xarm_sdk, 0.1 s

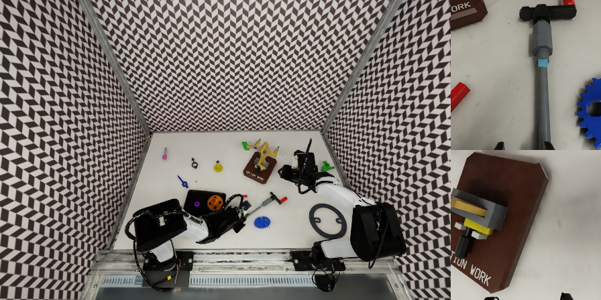R 360 -217 100, 59 27 -76, -11 -91 -40, 40. L 187 -18 36, 54 -66 -53, -80 -59 -8, 25. Camera -120 56 881, 63 1 -78, 0 -100 -2
right.set_servo_cartesian([360.4, -216.8, 100.2, -152.1, -30.3, -22.1])
right.set_gripper_position(376)
left.set_servo_cartesian([187.5, -18.2, 36.5, -171.3, -57.9, -60.8])
left.set_gripper_position(236)

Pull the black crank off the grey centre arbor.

right.set_servo_cartesian([330.9, -213.9, 99.6, -158.6, -19.1, -28.4])
left.set_servo_cartesian([178.1, -26.6, 36.2, -180.6, -59.8, -55.5])
left.set_gripper_position(243)
